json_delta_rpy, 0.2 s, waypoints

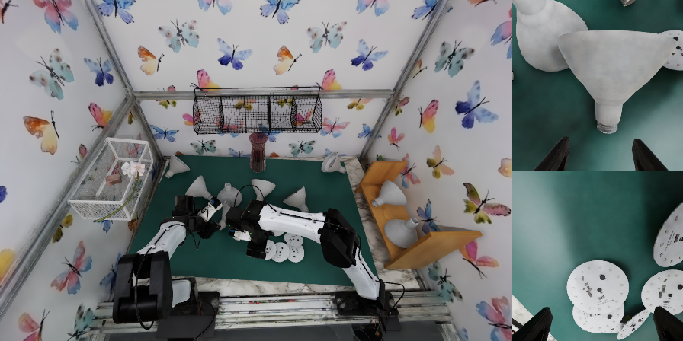R 194 54 72, 9 -15 -98, 97 -22 12, 92. L 279 252 79, 47 -43 -77, -69 -72 -2, 57. Camera -149 81 885, 66 0 -75, 0 -100 1

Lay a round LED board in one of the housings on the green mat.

{"right": {"position": {"x": -6.5, "y": -7.3, "z": -4.0}, "rotation": {"roll": -2.5, "pitch": 1.6, "yaw": 1.1}}, "left": {"position": {"x": 1.5, "y": -7.7, "z": 1.0}, "rotation": {"roll": -1.0, "pitch": 0.4, "yaw": -1.8}, "grip": 0.61}}
